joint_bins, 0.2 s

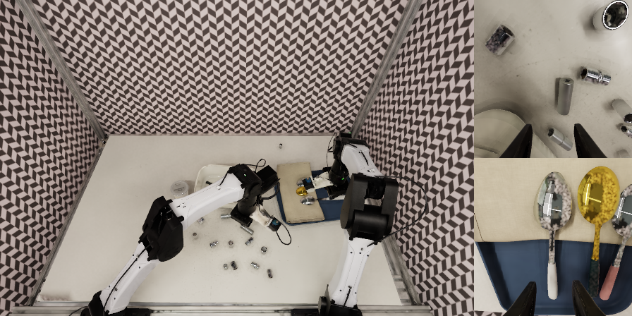R joints -11 121 98 -66 0 -109, 400 -385 58, 0 -1 -100, 99 13 0, 35. L joints -53 141 132 -78 -1 70, 296 -82 59, 4 -2 -100, -84 55 -4, 40. Camera -111 -60 877, 64 1 -77, 0 -100 -1

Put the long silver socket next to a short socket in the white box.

128 128 128 128 128 128 99 128 127 126 129 128 128 113
